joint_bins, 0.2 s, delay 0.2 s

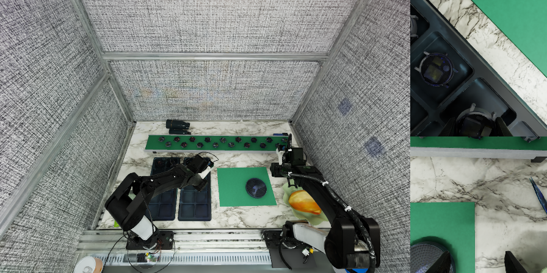R joints 0 67 43 -33 0 1, 297 -304 115, 55 0 -84, 0 -100 0, 52. L joints -40 91 49 -25 2 4, 258 81 44, 28 -28 -92, -70 -72 0, 36. Camera -131 69 885, 64 -1 -77, -1 -100 1

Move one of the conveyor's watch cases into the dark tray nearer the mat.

128 128 128 128 128 128 143 128 133 124 137 128 128 69
